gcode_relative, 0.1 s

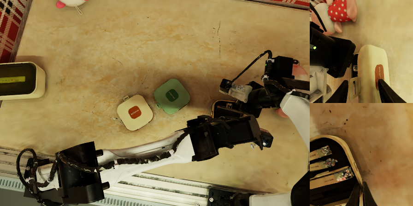R 335 -274 27, 5 17 -98, 96 -29 -1, 4. L 251 -231 112, 36 -54 -76, -91 -2 -42, 46. Camera 153 -4 750, 18 3 -98, 16 -99 0

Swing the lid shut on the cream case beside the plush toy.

T1 G91 G1 X1.2 Y0.0 Z9.2 A-0.1 B-0.1 C0.3 S16.6
T2 G91 G1 X1.0 Y0.1 Z-0.1 A-0.1 B0.3 C-0.1 S46.1
